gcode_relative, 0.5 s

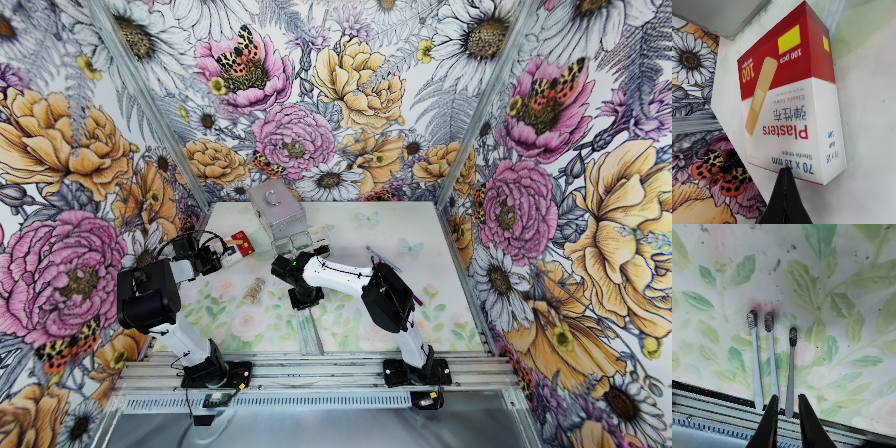R 189 37 82, -3 2 -100, 34 -94 -2, 19. L 410 413 54, 71 -5 -70, -67 -36 -65, 0. Camera -149 -51 902, 65 -1 -76, -1 -100 0

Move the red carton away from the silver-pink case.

T1 G91 G1 X0.0 Y0.3 Z-0.1 A0.3 B0.0 C-0.1 S17.6
T2 G91 G1 X0.8 Y0.1 Z0.2 A0.4 B-0.1 C0.0 S0.0
